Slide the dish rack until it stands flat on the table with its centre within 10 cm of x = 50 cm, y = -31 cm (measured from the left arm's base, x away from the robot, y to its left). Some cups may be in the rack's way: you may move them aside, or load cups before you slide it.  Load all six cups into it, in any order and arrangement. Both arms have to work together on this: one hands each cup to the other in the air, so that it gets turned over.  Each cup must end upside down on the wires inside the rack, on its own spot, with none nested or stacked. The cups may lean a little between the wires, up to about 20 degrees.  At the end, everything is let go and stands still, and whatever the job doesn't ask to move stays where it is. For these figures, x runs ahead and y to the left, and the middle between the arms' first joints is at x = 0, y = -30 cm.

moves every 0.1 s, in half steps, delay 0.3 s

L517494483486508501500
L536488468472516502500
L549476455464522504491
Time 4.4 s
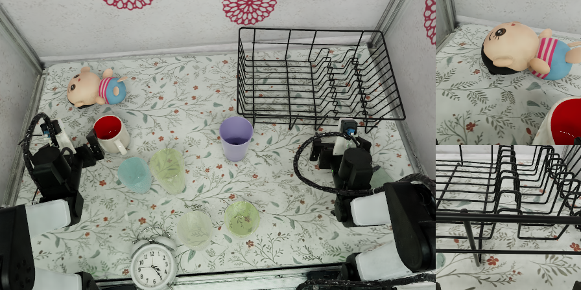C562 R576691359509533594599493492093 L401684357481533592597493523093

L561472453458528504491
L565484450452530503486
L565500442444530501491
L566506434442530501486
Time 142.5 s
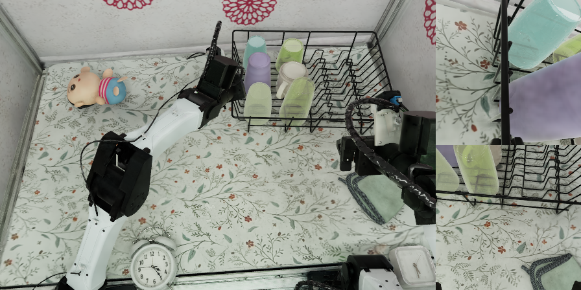C562 R572648330496571570600500506092 L506684398532559574590456496009

L390492470496482494492
L392490470496484492492
L394490470498484492492
L394490468498484492492
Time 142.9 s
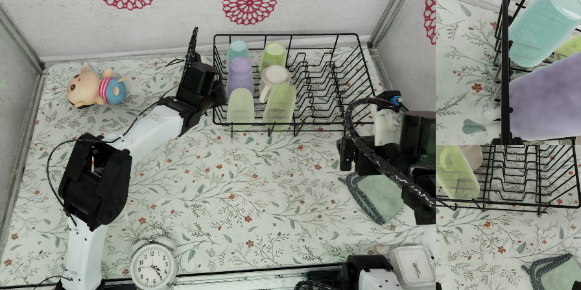C562 R572648330496571570600500506092 L492684393529560575590457500008

L396490466498486492492
L396488466498486492492
L398488466498486492492
L400488464500488492492
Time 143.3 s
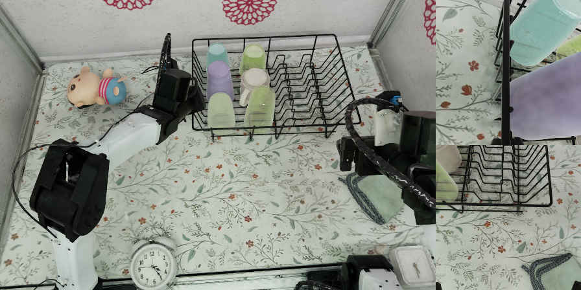C562 R572648330496571570600500506092 L477684389525561576590457505008

L429486474500490492492
L435486476500490492492
L443486477500492492492
L443486473502494492492
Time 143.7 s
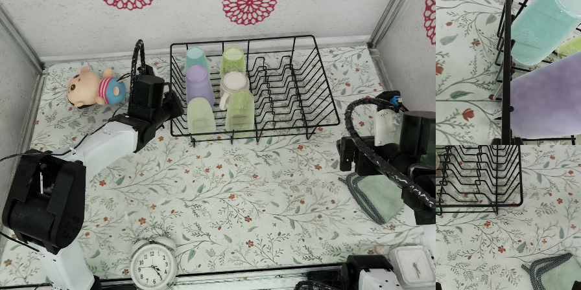C562 R572648330496571570600500506092 L462684384521561576590457510008

L453486477502494492492
L459486480502494492492
L465484484502494492492
L467484482502494492492
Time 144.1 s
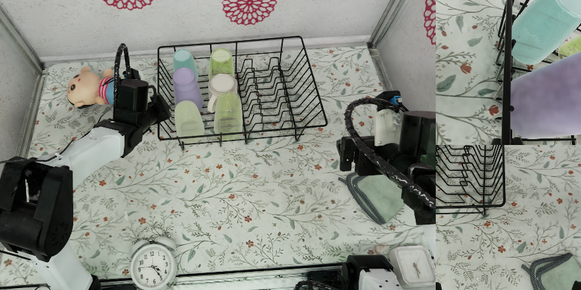C562 R572648330496571570600500506092 L455684382520561576589457511008

L467484482500494492492
L469484484500494492492
L471484484502494492492
L471484484502494492492
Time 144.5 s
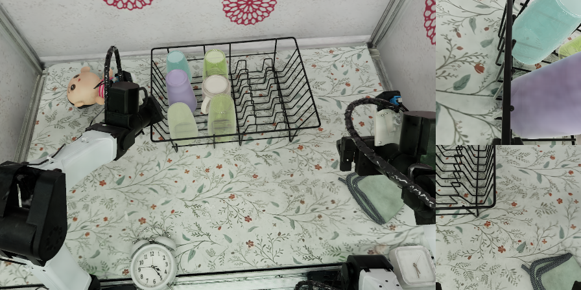C562 R572648330496571570600500506092 L452684381520561577589457512008

L469484482502494492492
L475484487502494492492
L481484487502494492492
L487484489502494492492
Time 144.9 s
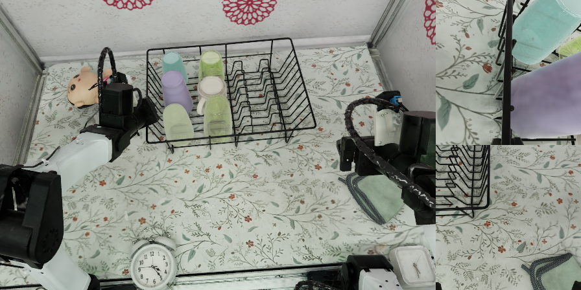C562 R572648330496571570600500506092 L448684380519561576589456512008

L489484489502494492492
L489484489502494492492
L489484489502494492492
L490484491502496492492
L496484498502496492492
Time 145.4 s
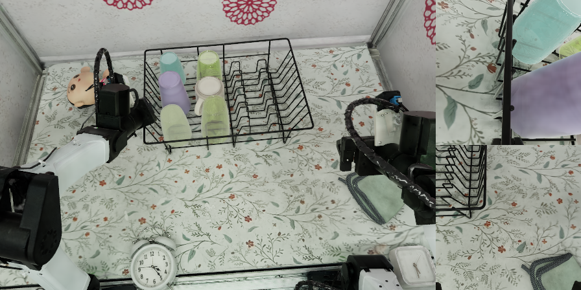C562 R572648330496571570600500506092 L448684379519561577589456513008

L502484502502498492492
L506486504502498492492
L506484504502500494492
L506486504502500494492
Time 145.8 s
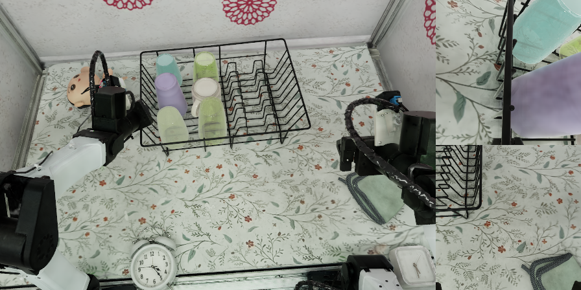C562 R572648330496571570600500506092 L446684378518562577589456514008

L506486504502500494492
L504492502502500496524
L500500500500500500524
L500502500502504508519
L502524496497508520500
L497508476495512526500
L493478455494512528500
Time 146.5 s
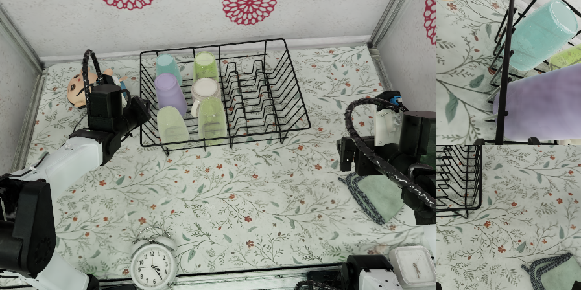C562 R572648330496571570600500506092 L445679378521557579582445518031

L486448431494512530529
L483436413492514530529
L478452399486512533540
L474474388478512535534
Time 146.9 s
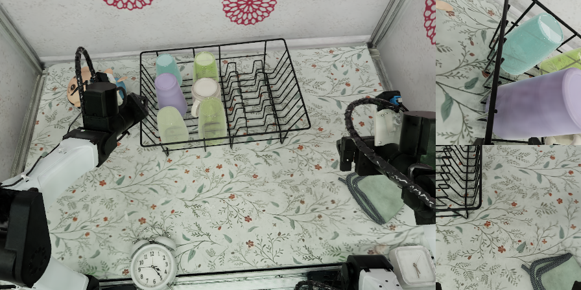C562 R572648330496571570600500506092 L445669375522554581580443517044

L481516419476512535522
L487546451476512535505
L493570482476512535500
L496574492478512535500
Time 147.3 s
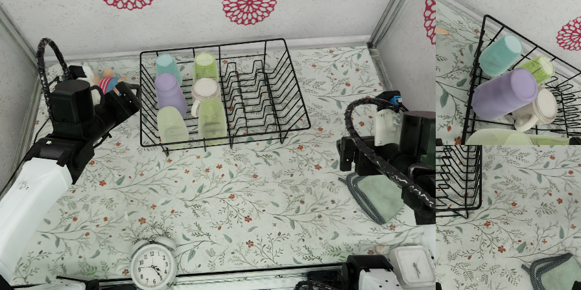C562 R572648330496571570600500506092 L442650361522550584579441514092

L496566496482514535500
L496562498484514533500
L496554500486514533500
L498534498492512530500
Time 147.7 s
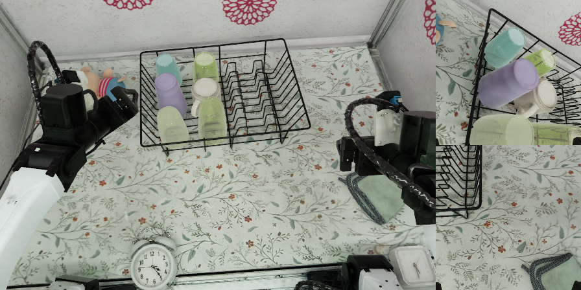C562 R572648330496571570600500506092 L441652359522554582580442517092

L498512500501512524500
L498496502505510518500
L502492502505510514500
L504492502505508510500
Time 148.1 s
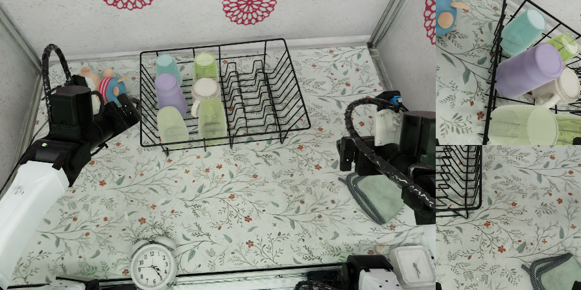C562 R572648330496571570600500506092 L440659358519562576584450520092

L504494502504506506500
L502496502
hold
hold
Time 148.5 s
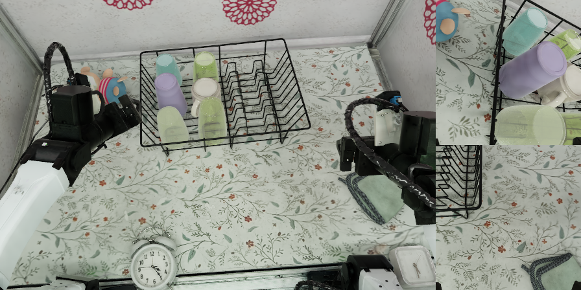C562 R572648330496571570600500506092 L440659358518562577588455516092

hold
hold
hold
hold
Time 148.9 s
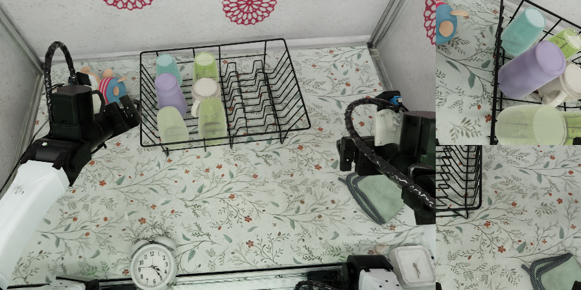C562 R572648330496571570600500506092 L440658358518562577589456515092

hold
hold
hold
hold
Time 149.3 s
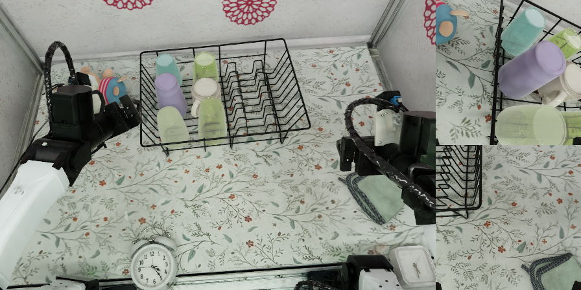C562 R572648330496571570600500506092 L440658358518562577589456515092

hold
hold
hold
hold
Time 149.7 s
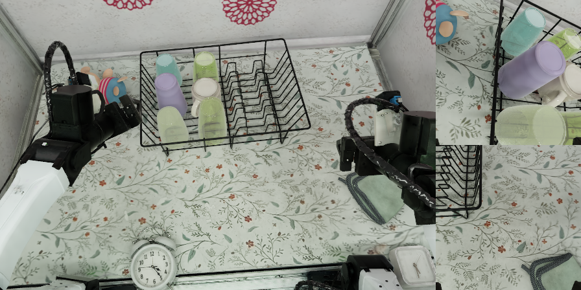C562 R572648330496571570600500506092 L440658358518562577588456515092

hold
hold
hold
hold
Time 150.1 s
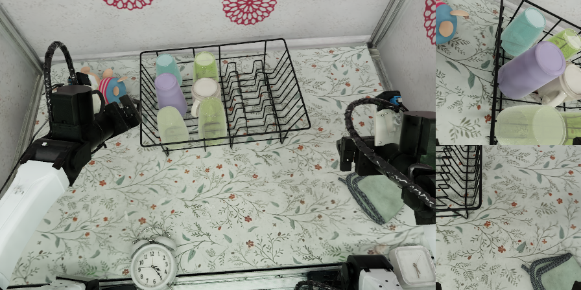C562 R572648330496571570600500506092 L440658358518562577588456515092

done
